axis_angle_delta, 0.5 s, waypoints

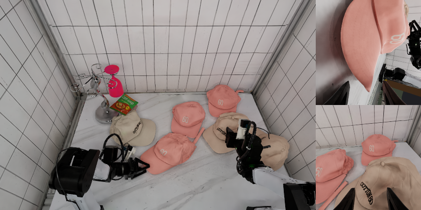R 376 -303 142, 95 -3 -30, -5 -100 -5, 48. L 234 121 31, 14 -92 -37, 7 -37 93, 48. Camera -96 61 903, 64 0 -77, -1 -100 0

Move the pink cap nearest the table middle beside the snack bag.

right gripper: 4.8
left position: 1.6 -0.5 1.5; rotation: -0.03 -0.72 0.69 3.5; gripper: 1.9
